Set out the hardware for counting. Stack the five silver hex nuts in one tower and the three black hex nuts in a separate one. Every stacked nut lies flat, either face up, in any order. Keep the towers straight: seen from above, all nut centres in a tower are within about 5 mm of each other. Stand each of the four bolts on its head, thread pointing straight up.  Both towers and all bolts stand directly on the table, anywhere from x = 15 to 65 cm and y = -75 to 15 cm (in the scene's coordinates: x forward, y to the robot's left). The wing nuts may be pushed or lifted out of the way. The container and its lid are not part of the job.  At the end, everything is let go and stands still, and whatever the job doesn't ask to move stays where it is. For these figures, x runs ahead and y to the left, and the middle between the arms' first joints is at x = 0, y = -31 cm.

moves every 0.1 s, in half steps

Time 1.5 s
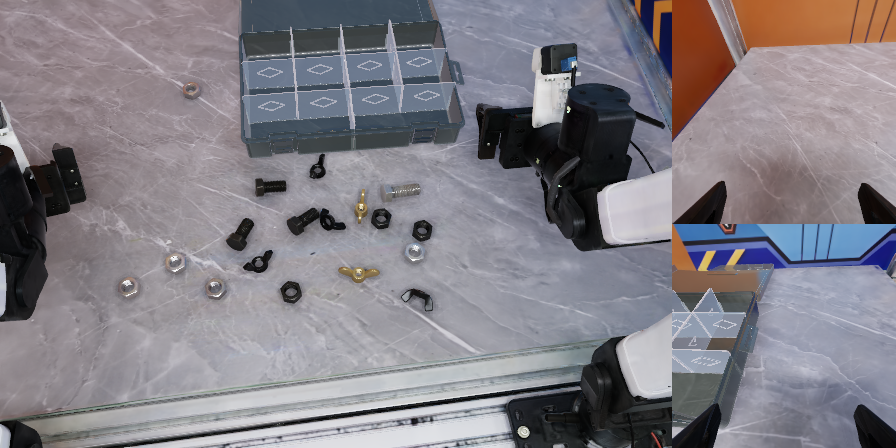C561 R562659380484540590599506515095 L404658359463537585593513534095

R485492492490506503495
R470484484481512506495
R447476475470520510492
R439472474464530513492
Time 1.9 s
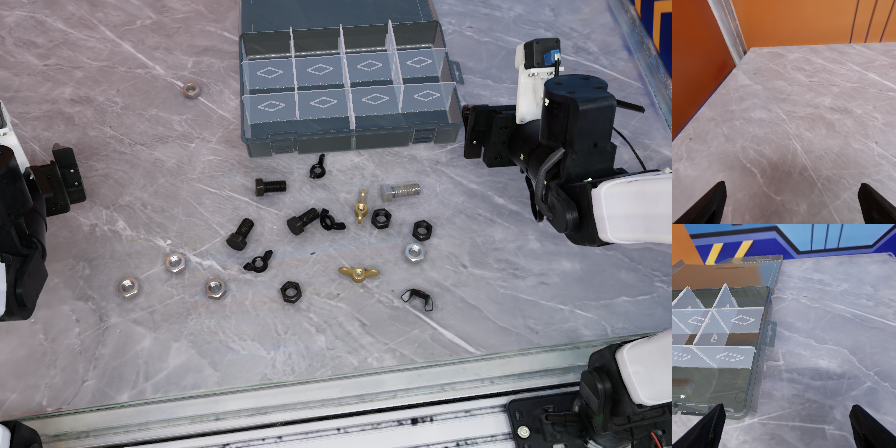C561 R554656378483547587599510514087 L404658359463537585593513534095

R440492464454538514492
R450514453446544513492
R457524446444546511492
R459524444444548509492
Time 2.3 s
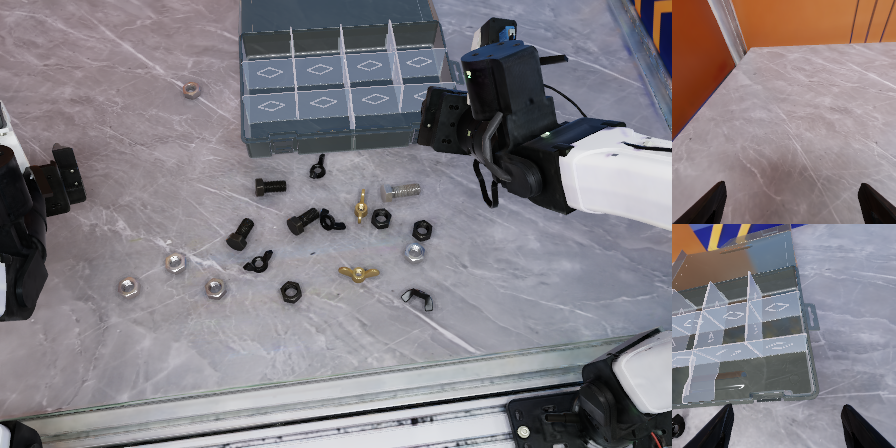C561 R539653373488563576598520499075 L404658359463537585593513534095

R457528446445548507492
R457528442445546507492
R457526442445546505492
R458522440447546505492
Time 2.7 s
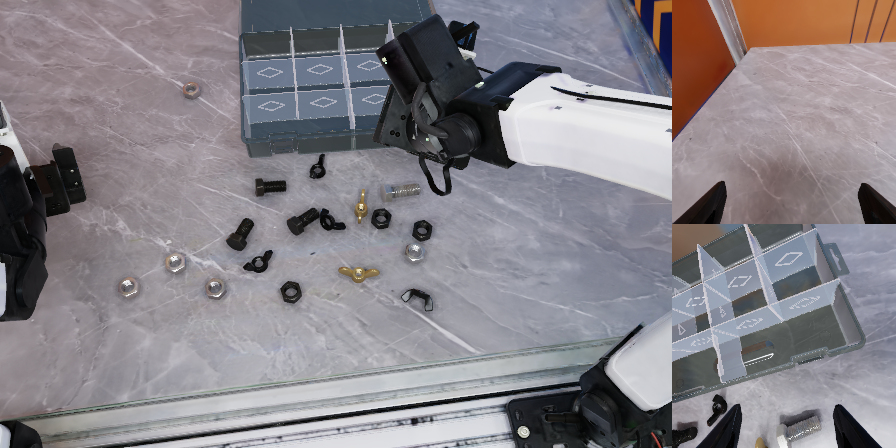C561 R528655368493579561595524480065 L404658359463537585593513534095

R454522439447544505492
R450522435447542505492
R448522433445540505492
R445522430445538507492
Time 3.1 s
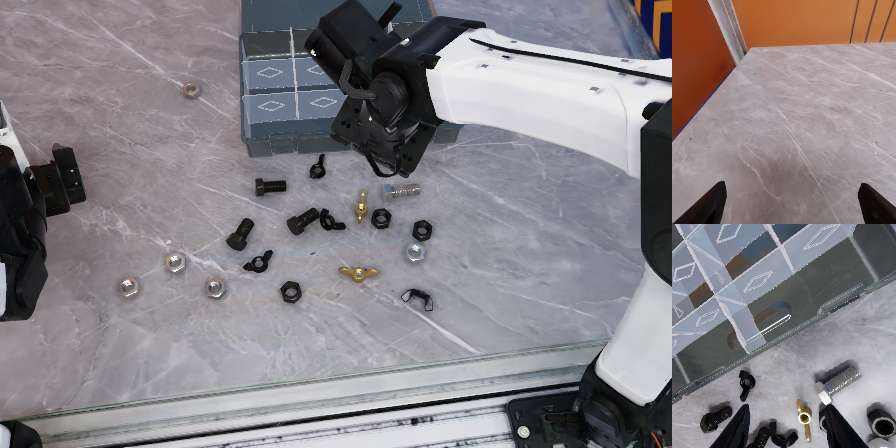C561 R514656361496592540587522457052 L404658359463537585593513534095

R445522428443536507492
R445524428443536507492
R445524428443534505492
R451524431447532503492
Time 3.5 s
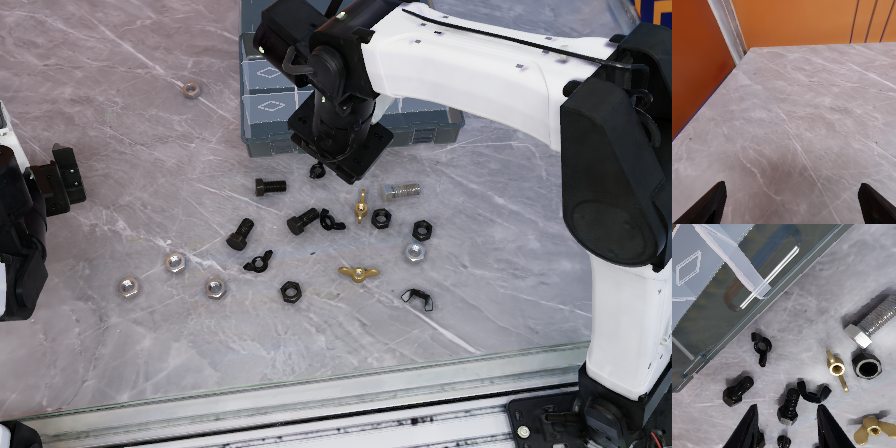C561 R501658355493598518578517440041 L404658359463537585593513534095

R466520439456526500492
R477520446462522499492
R484518452466518498494
R487520458470516496500
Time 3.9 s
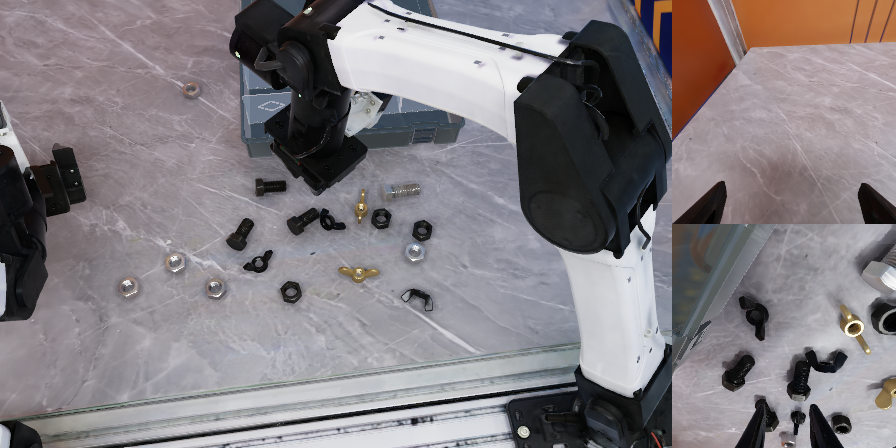C561 R495661350489599504571510430031 L404658359463537585593513534095

R489518462474512495500
R498520469479508493500
R505520474485506492500
R511522479489504492500
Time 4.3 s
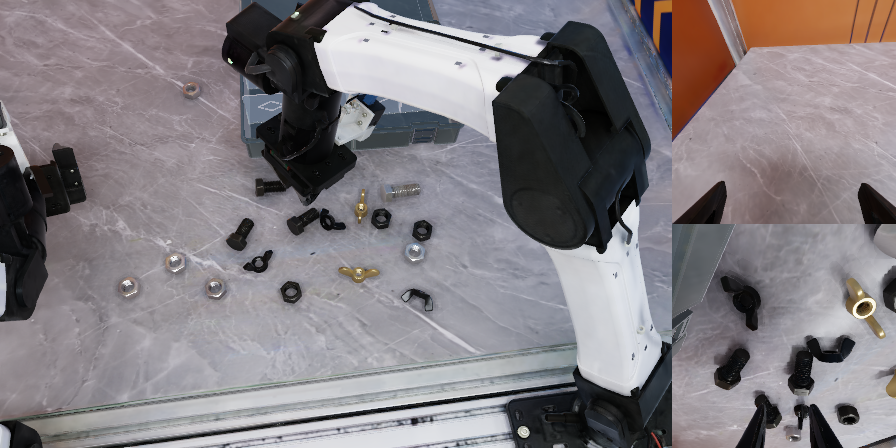C561 R492663348488599497568507427031 L404658359463537585593513534095

R513524481491504491500
R513530481491502491500
R515530480489502490500
R517528480489500489500
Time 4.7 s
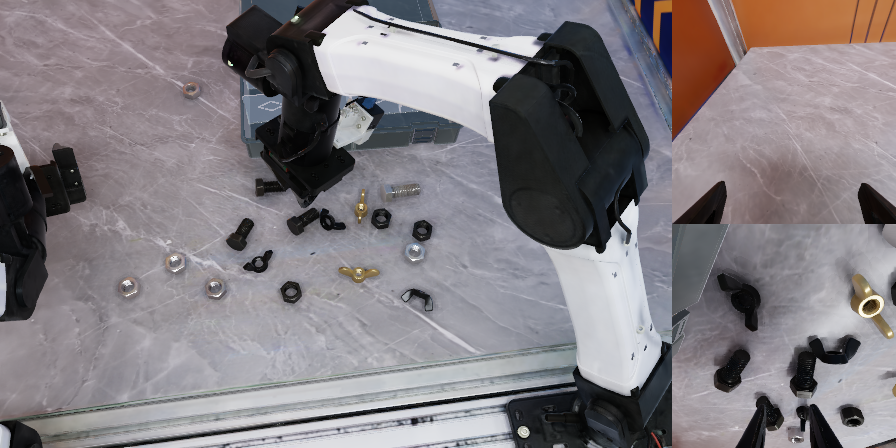C561 R491664348487599497567507426031 L404658359463537585593513534095

R517524480491500489500
R517520482491500489500
R518518482491500489500
R518516482491500489500
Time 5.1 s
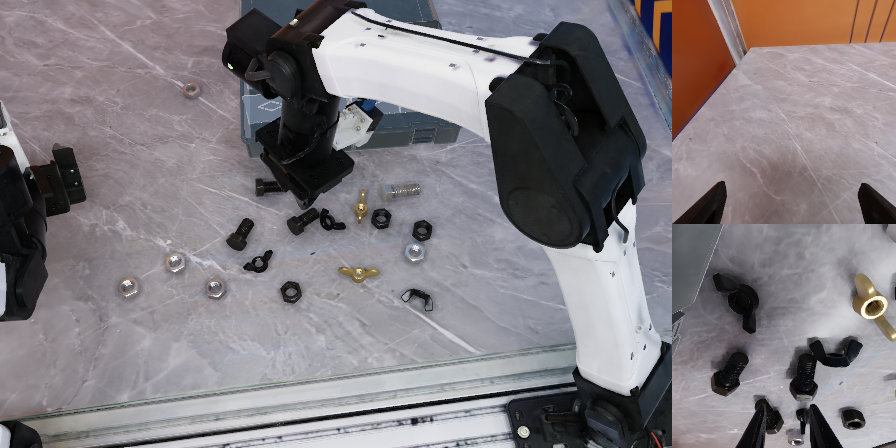C561 R491665348487599497567506426031 L404658359463537585593513534095

R517514482491500489500
R514510484493500491500
R511506489497500494500
R507502495
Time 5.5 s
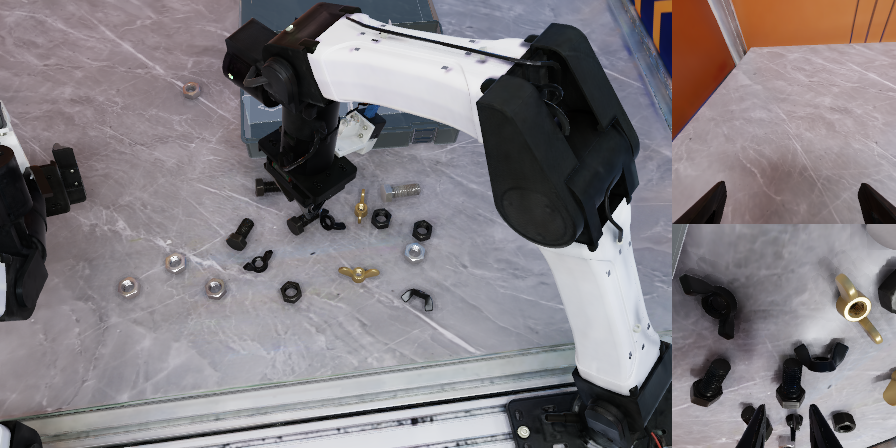C561 R493667346491599493567501426031 L404658359463537585593513534095

R504500499
hold
R500496502
R499496504
R499498504
R499498504
R499498504
R499496504
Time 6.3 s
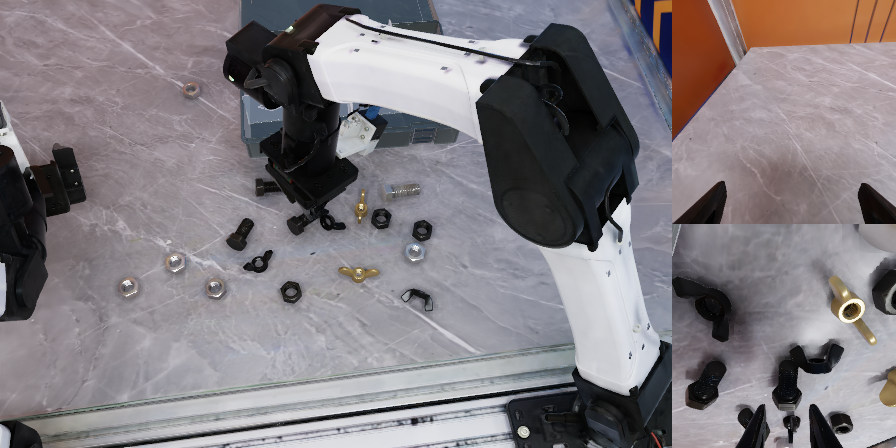C561 R493667345492599493567500426031 L404658359463537585593513534095

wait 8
R498512500497502504500
R498524500497502506500
R498532498495502507500
R499534496493504507500
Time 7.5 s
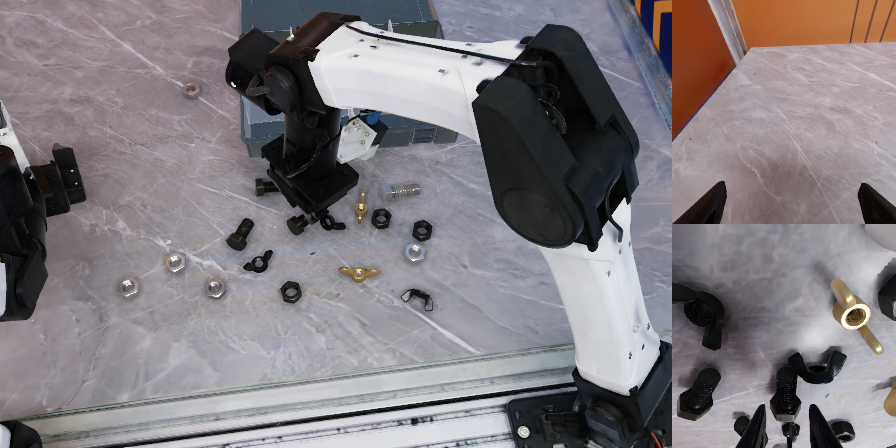C561 R494669345492599493567500426031 L404658359463537585593513534095

R494530499493504509500
R496528501495504509500
R498530500493504507500
R498526498493502505500
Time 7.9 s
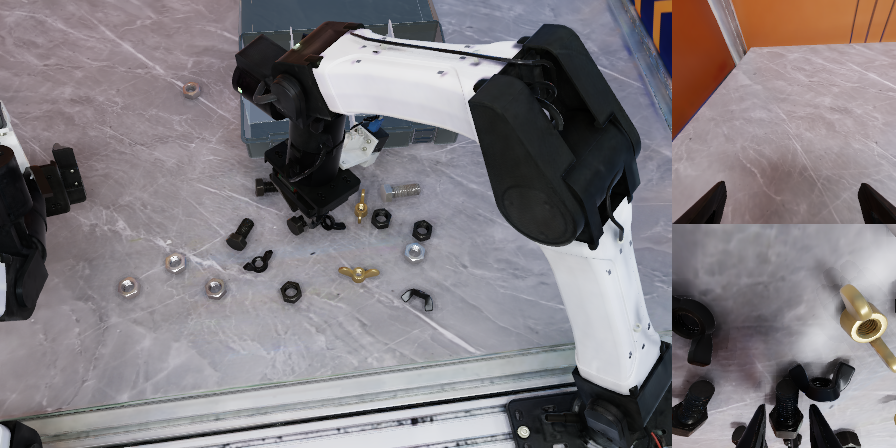C561 R493672345489599491566501425031 L404658359463537585593513534095

R502520502495502505500
R507520505496502503500
R510520503494502503500
R506516503494500503500
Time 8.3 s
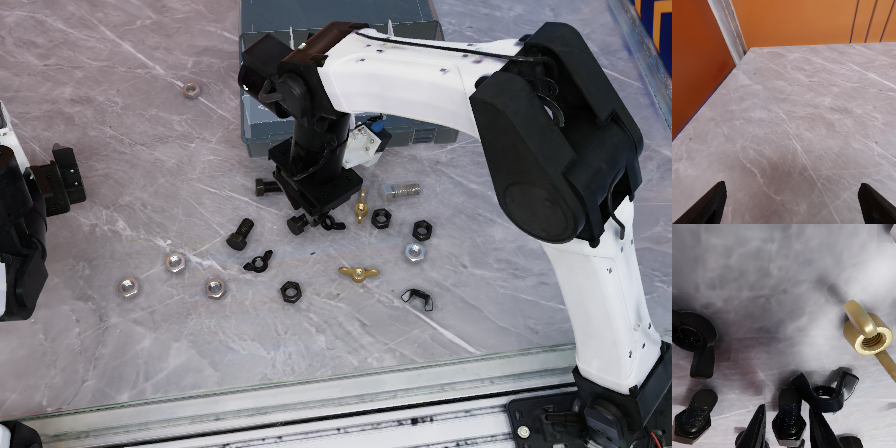C561 R494673347488599491565502424031 L404658359463537585593513534095

R502514498
R501514494
R501514494
R501514494
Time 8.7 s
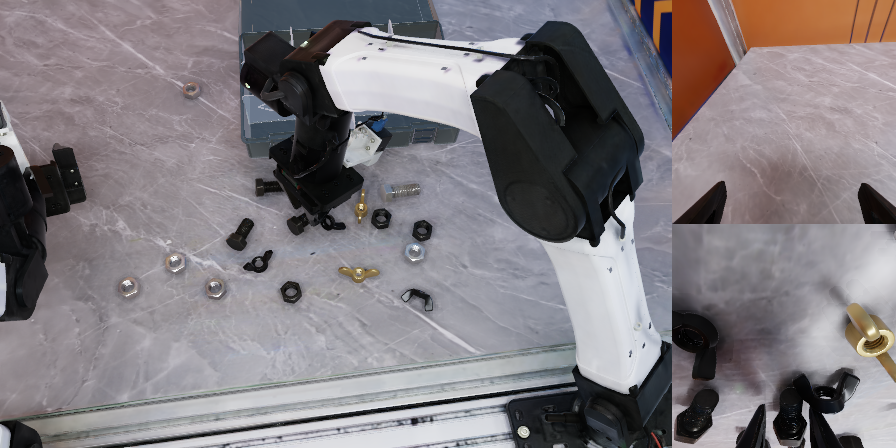C561 R494673347487599491565502424031 L404658359463537585593513534095

R503514496
R503514496
R502510498
hold
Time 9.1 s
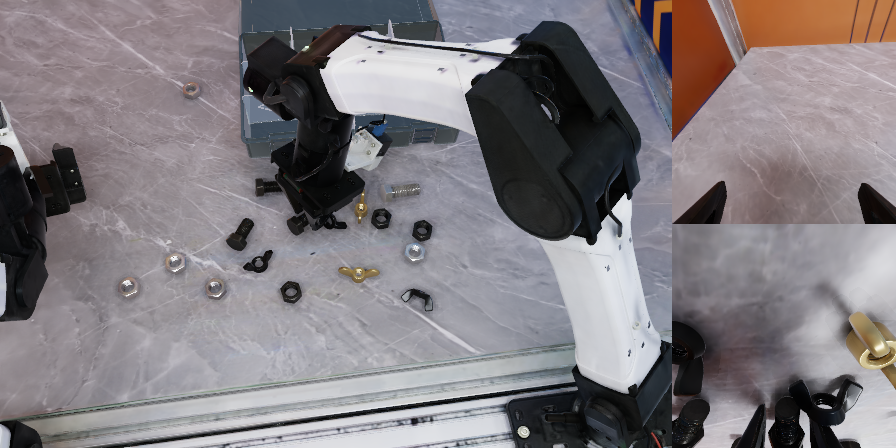C561 R494675346487598489566500425031 L404658359463537585593513534095

hold
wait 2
R500498500502502498495
R500498500502500498495
R500500500502500498492
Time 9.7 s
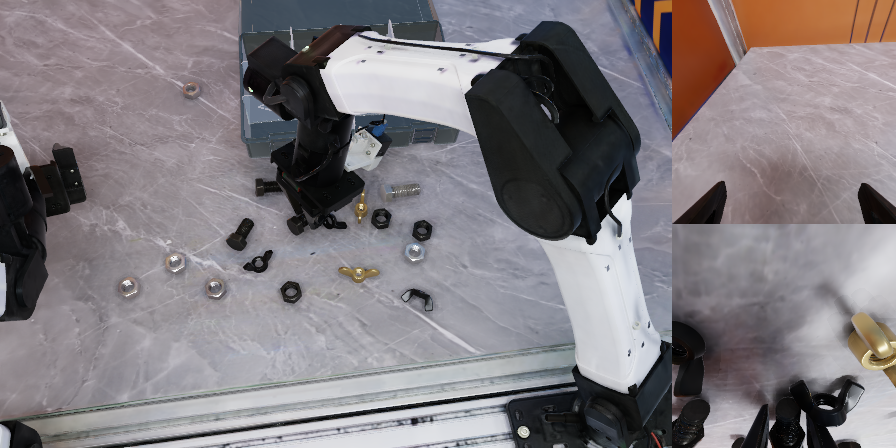C561 R494675346486598489566501425026 L404658359463537585593513534095

R502498500502500498492
R502498500502502498492
R502498502500502500492
R500498502502500500492
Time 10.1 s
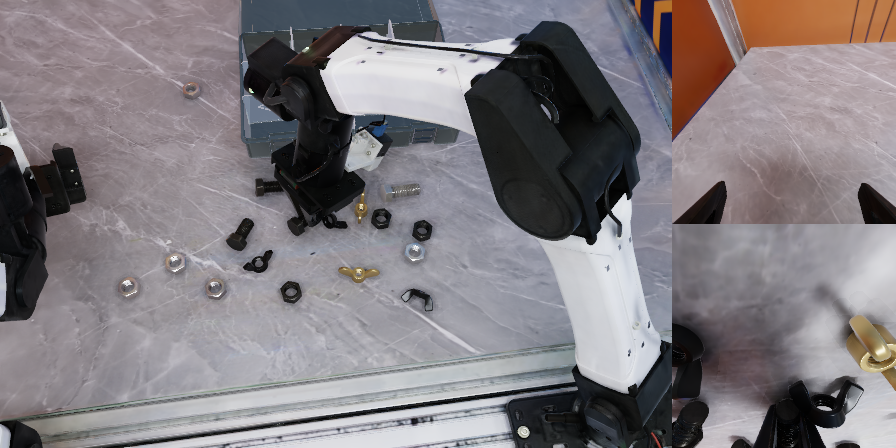C561 R495675346487598489566500425016 L404658359463537585593513534095

R500498502500500500493
R500498500500500500495
R500498502500500500495
R502472502504498501506
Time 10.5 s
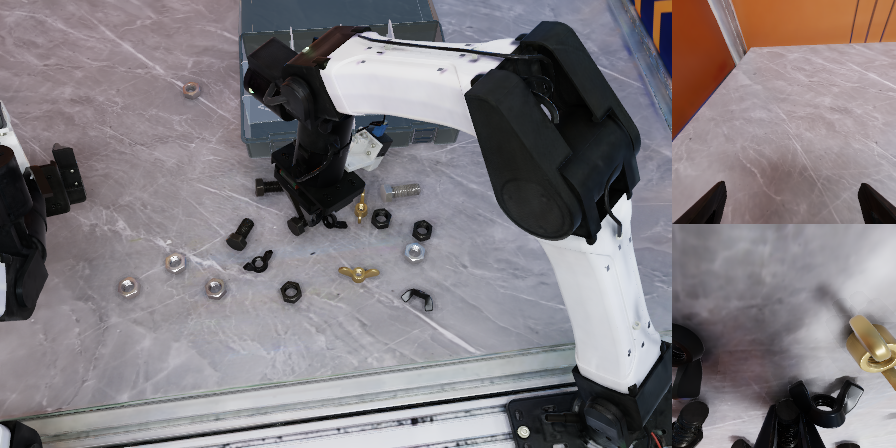C561 R495675346487598489566500425015 L404658359463537585593513534095

R504448503508496501500
R517432508522490499500
R526416516536484501500
R539414523546478502500
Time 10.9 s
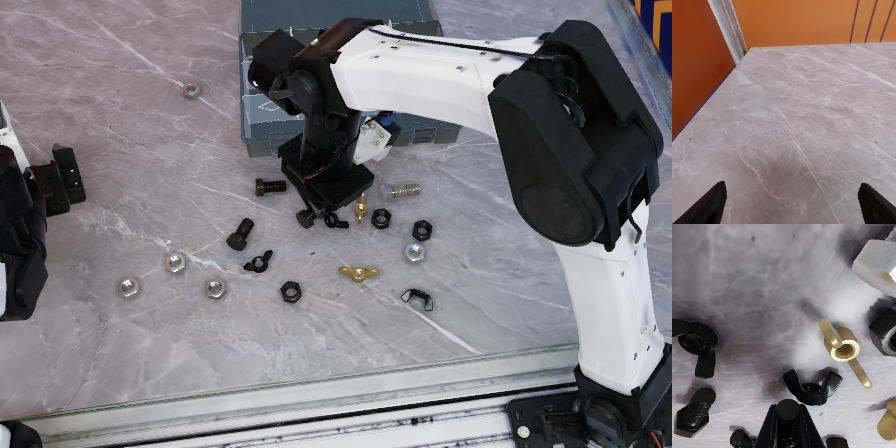C561 R499670347489599497568505427015 L404658359463537585593513534095

R545426526552476501500
R548444535553474499500
R549454541555474495500
R550454547557476493500
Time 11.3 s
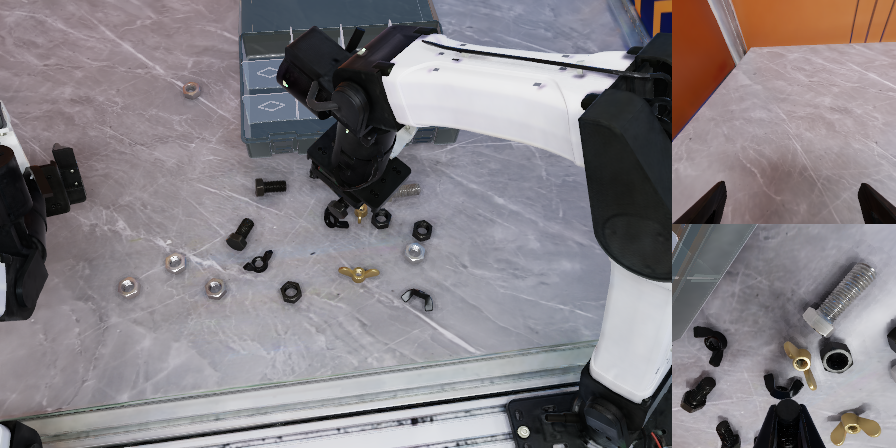C561 R509664348493598516576516438015 L404658359463537585593513534095

R549452553562478492500
R551450557562480492500
R553448559564482490500
R556450564562484486500
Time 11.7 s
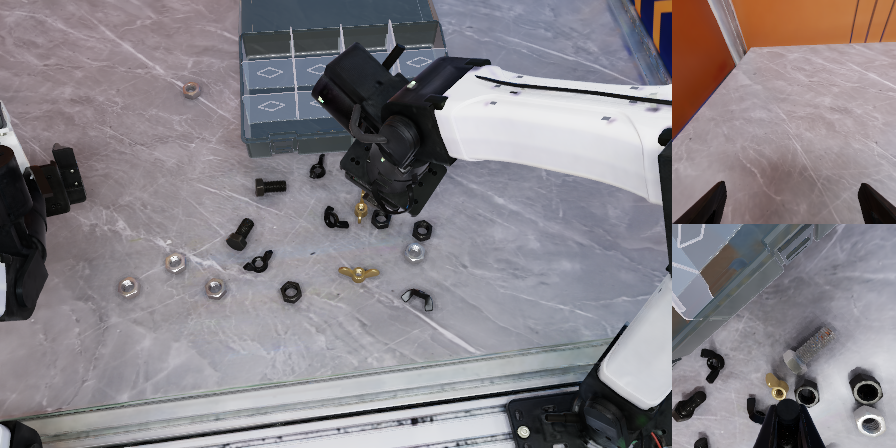C561 R519662351497592538584523450015 L404658359463537585593513534095

R558450564563488482500
R560448566563490480500
R562448567563492480500
R564446567564496476500
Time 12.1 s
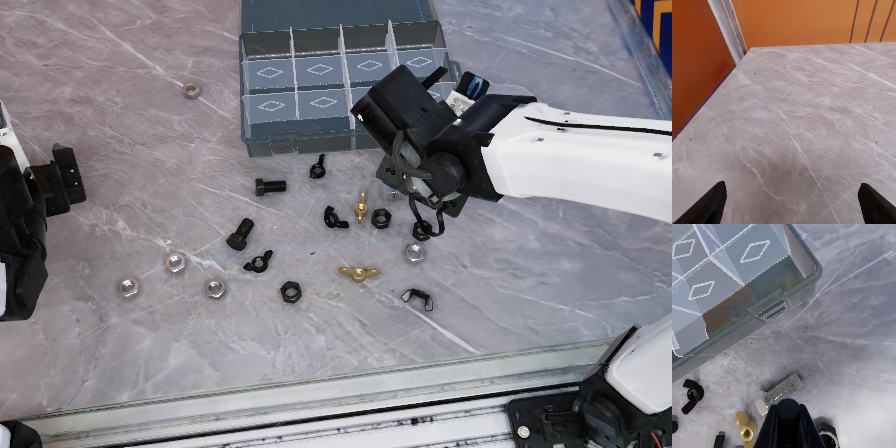C561 R531661356505582557589522461015 L404658359463537585593513534095

R564444567564500476500
R564442567562504474500
R566440565562508472500
R570438566560512472500
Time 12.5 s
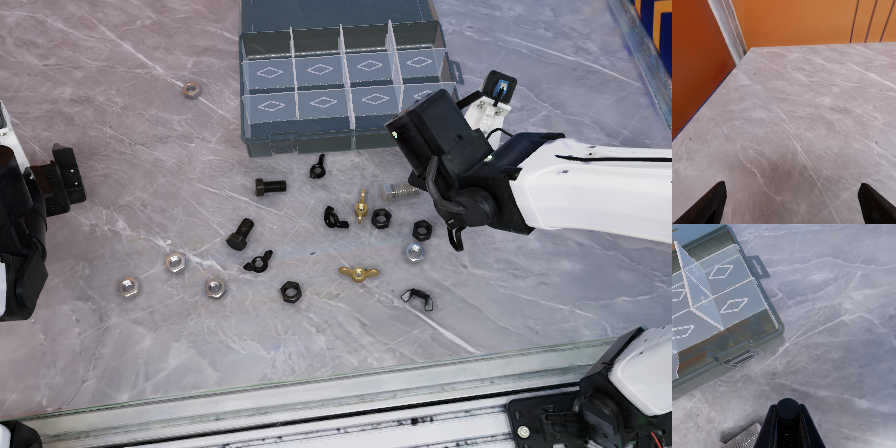C561 R543661361517566573593514465015 L404658359463537585593513534095

R570436564561514470500
R574436564559518469500
R574436562557522469500
R575444560555526469500
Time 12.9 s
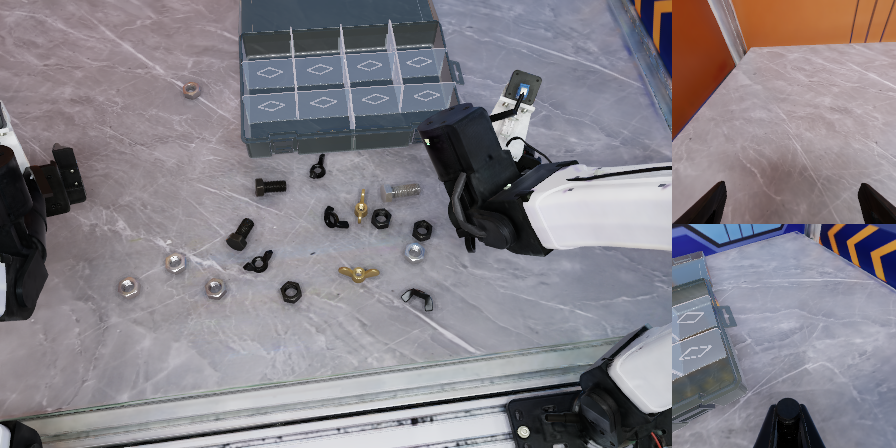C561 R554659367530550581592506462015 L404658359463537585593513534095

R576452554551528468500
R564458547546528474500
R551460541543526479500
R528470534540520491500
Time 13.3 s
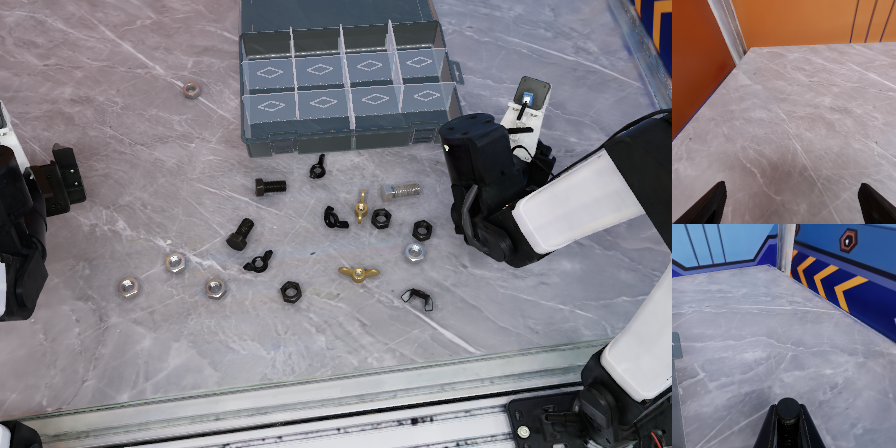C561 R566662372547532582588493453016 L404658359463537585593513534095

R513484524532512500500
R504478517527508506500
R502482512525506507500
R502486512523506507500
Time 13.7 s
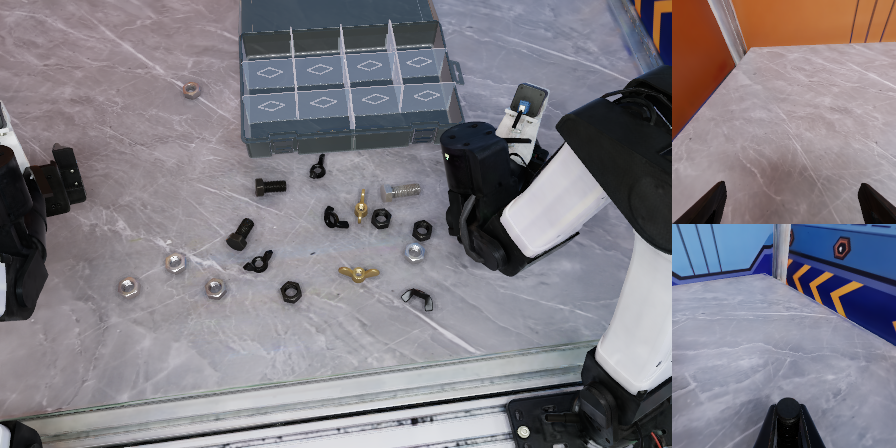C561 R567664374550525583586494450016 L404658359463537585593513534095

R503498508517506506500
R503492506515506506500
R503486508517504506500
R501488508517504506500
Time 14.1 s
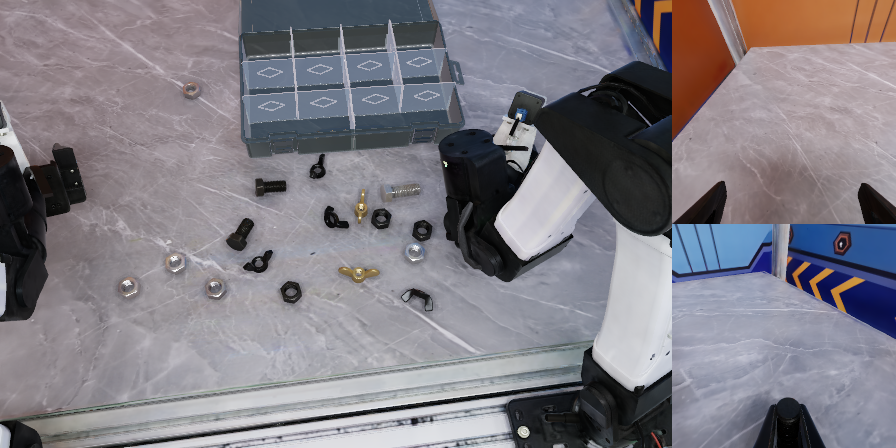C561 R567667374551524583586494449016 L404658359463537585593513534095

R501494508515504506500
R501494508515504506500
R501492508515504506500
R501494508513504506500
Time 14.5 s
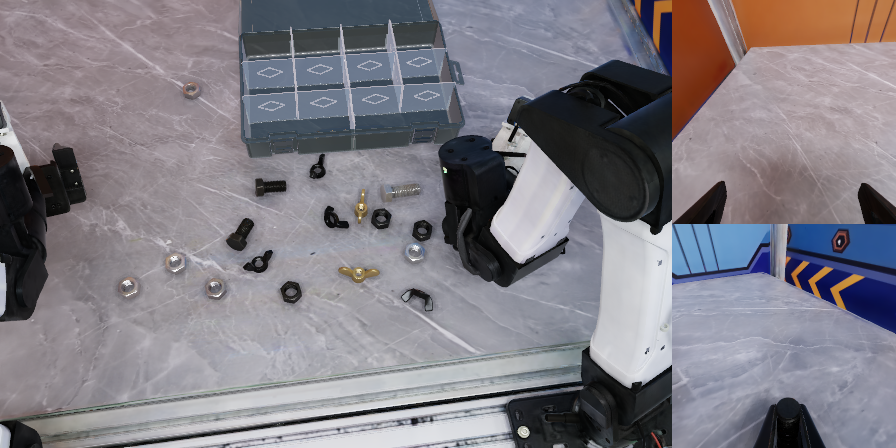C561 R567669374551523583585497448016 L404658359463537585593513534095

R501492506509502505500
R499492506508502503500
R499494506506500503500
R499492506508500503500
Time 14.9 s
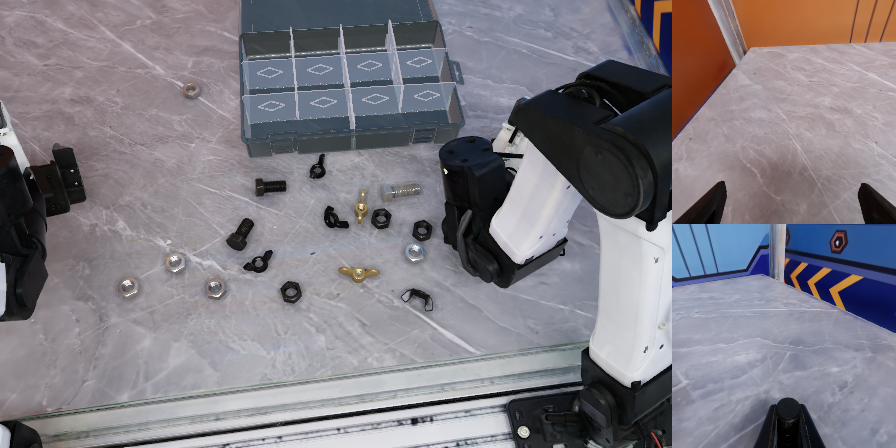C561 R567669374552522583585498448016 L404658359463537585593513534095

R499494506508500503500
R499494506506500503500
R499494504
R499494504
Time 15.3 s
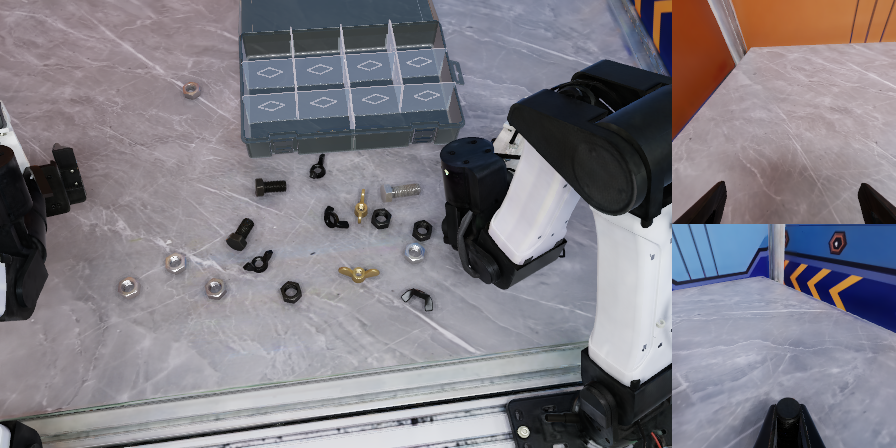C561 R568669375552521583585499447016 L404658359463537585593513534095

R497494504
R497494504
R497494504
R497494504
R497496504
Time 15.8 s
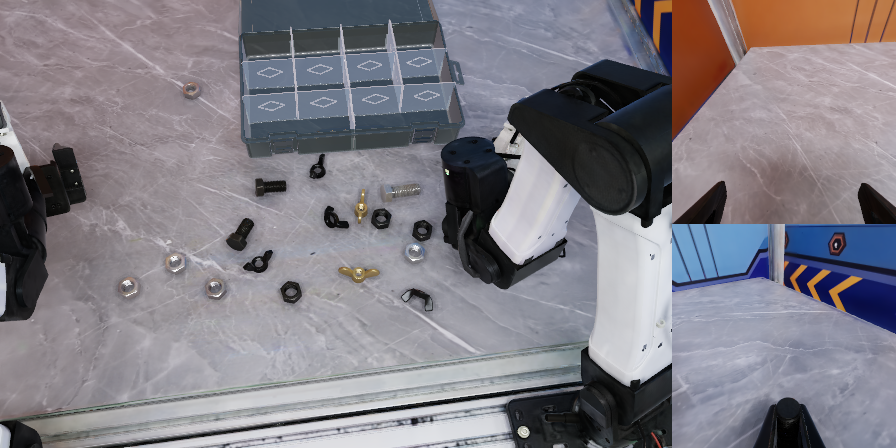C561 R567669375552521583585499447016 L404658359463537585593513534095

R498496502
R498496502
R498496502
R498496502
R498496502
R498496502
R498496502
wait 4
R500498500500500500525
R500500500500502500525
R500502500500500500516
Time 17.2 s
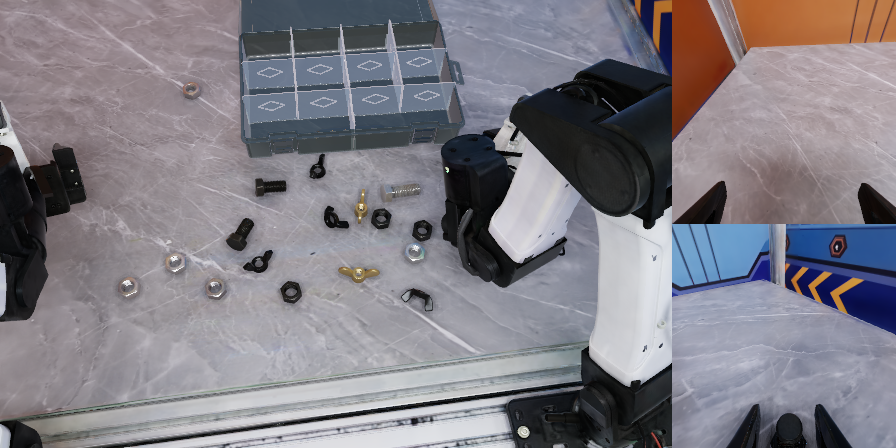C561 R567668375551520583585501448039 L404658359463537585593513534095

R502504498
R504506497
R503506496
R503506496
R503506496
R503506496
R503506496
R501506496
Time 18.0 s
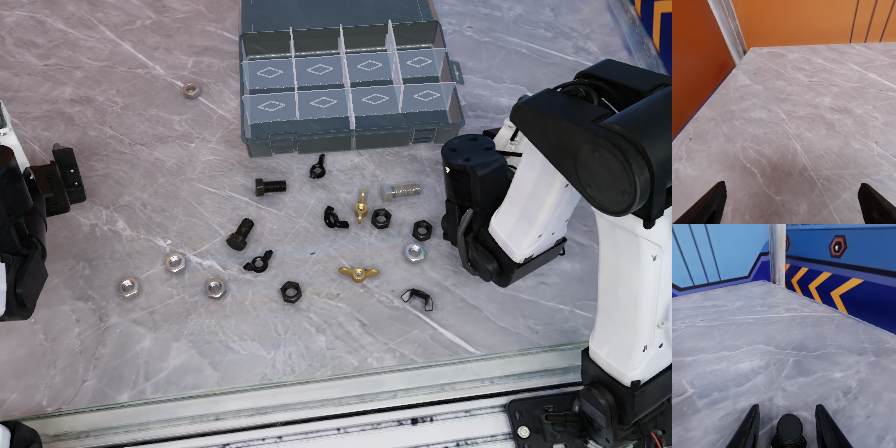C561 R567668375551520584585501448040 L404658359463537585593513534095

R500504498
R500504498
R502504498
R500504498
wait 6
R500474500498502502500
R500448500
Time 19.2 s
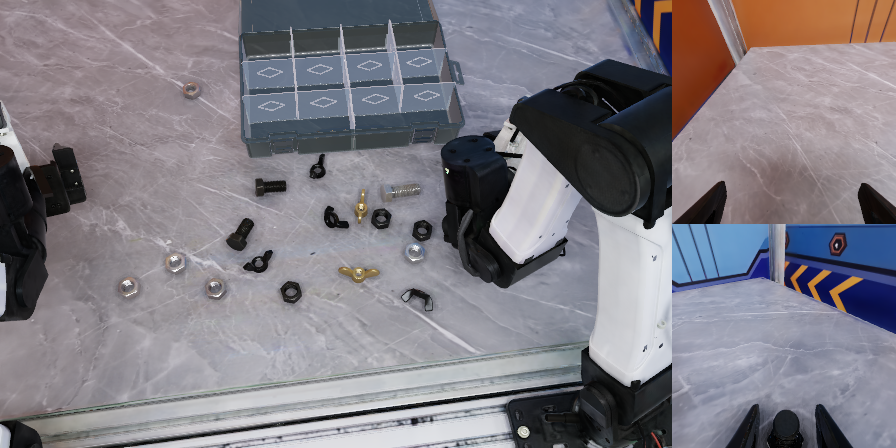C561 R567668375552521583585499447040 L404658359463537585593513534095

R494434497490508515500
R490436497484514526500
R481462487471518533495
R479494473461520533495
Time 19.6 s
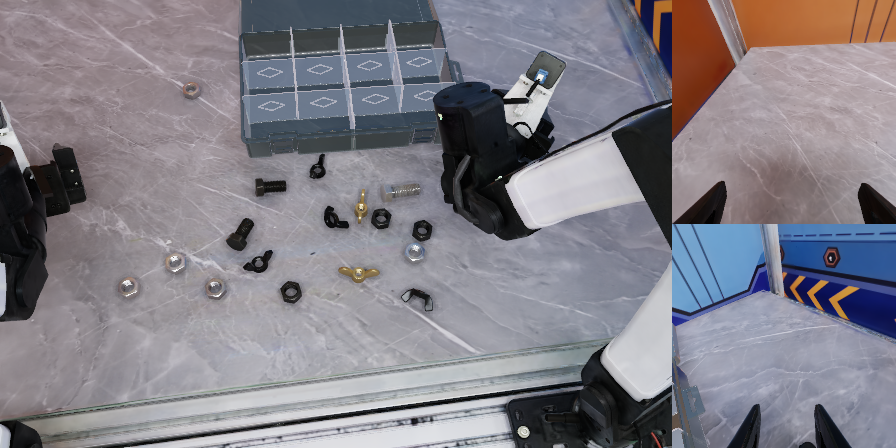C561 R565654378553528580581512442037 L404658359463537585593513534095

R474520456451518534492
R472522450451520536494
R471514446455522538500
R471512442459524539500
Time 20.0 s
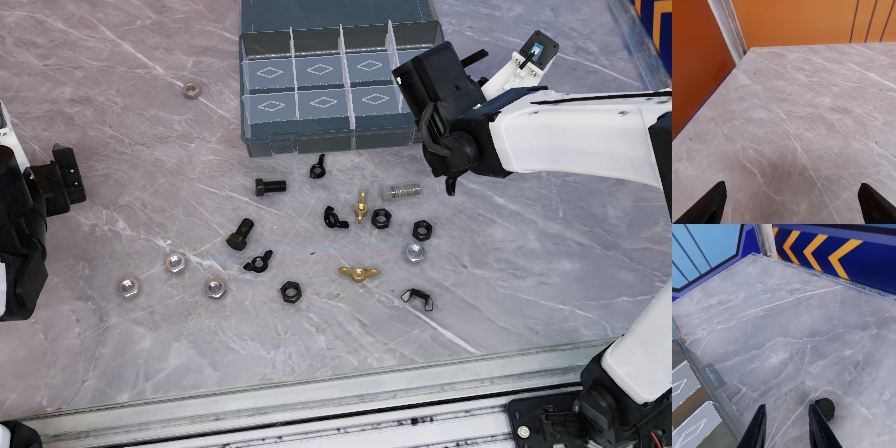C561 R558654376551549571575516435031 L404658359463537585593513534095

R474518440459524539500
R471524442457524537500
R469524443457524537500
R465520445459524537500
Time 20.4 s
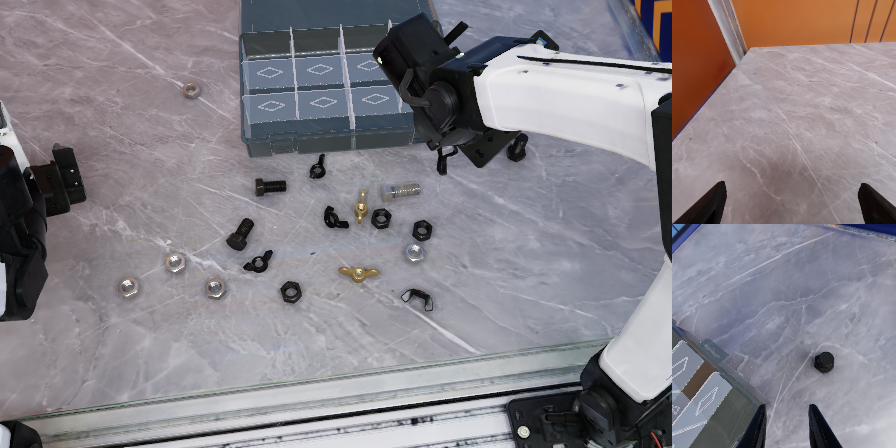C561 R552655372545569556564520425031 L404658359463537585593513534095

R463518447459524539500
R463516447459522539500
R462516449461522539500
R462516449461522539500
